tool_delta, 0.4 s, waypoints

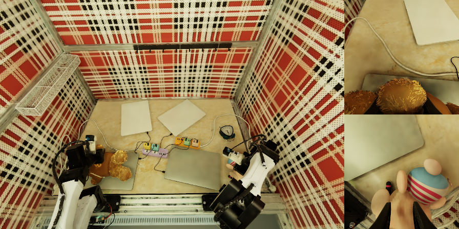R 318 758 279, -13 96 25, 59 -12 80, 33. L -412 742 364, -4 64 76, 100 0 4, 42. Camera 870, -1 77 64, 100 2 0

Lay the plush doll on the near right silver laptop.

R503502527499500500501 L500500500500500500536
